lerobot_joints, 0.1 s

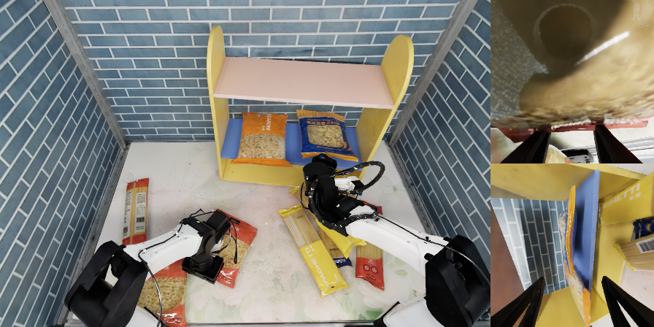R joints 33 88 58 3 44 108, 420 -172 218, 91 -24 -34, -33 7 -94, 77. L joints -34 87 46 -52 1 -11, 173 181 21, -7 3 -100, -40 -92 0, 55. Camera -114 59 882, 64 0 -77, -1 -100 -1
{"right_j1.pos": 32.7, "right_j2.pos": 87.6, "right_j3.pos": 57.9, "right_j4.pos": 3.4, "right_j5.pos": 43.9, "right_j6.pos": 108.1, "right_grip.pos": 83, "left_j1.pos": -34.5, "left_j2.pos": 87.2, "left_j3.pos": 45.7, "left_j4.pos": -52.5, "left_j5.pos": 1.2, "left_j6.pos": -11.5, "left_grip.pos": 60}

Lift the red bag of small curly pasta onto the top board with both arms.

{"right_j1.pos": 32.7, "right_j2.pos": 87.6, "right_j3.pos": 57.9, "right_j4.pos": 3.4, "right_j5.pos": 43.9, "right_j6.pos": 108.1, "right_grip.pos": 85, "left_j1.pos": -31.7, "left_j2.pos": 96.5, "left_j3.pos": 56.0, "left_j4.pos": -49.5, "left_j5.pos": 0.4, "left_j6.pos": -2.3, "left_grip.pos": 61}
